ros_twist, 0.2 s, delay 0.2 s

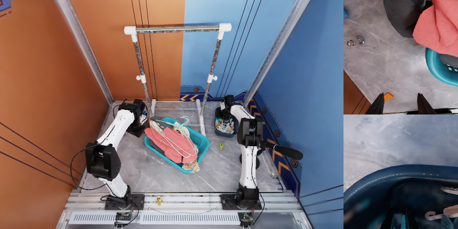R 573 -309 18, 41 12 -90, -13 -97 -18, 17. L 319 269 169, 9 15 -98, -40 -90 -18, 45. Camera -127 57 878, 64 0 -76, 0 -100 0

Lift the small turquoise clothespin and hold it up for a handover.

right_twist: {linear: {x: 0.000, y: -0.001, z: 0.003}, angular: {x: 0.00, y: 0.00, z: 0.00}}
right_gripper: {position: 0.016}
left_twist: {linear: {x: -0.236, y: -0.158, z: 0.009}, angular: {x: -0.06, y: 0.10, z: -0.96}}
left_gripper: {position: 0.044}
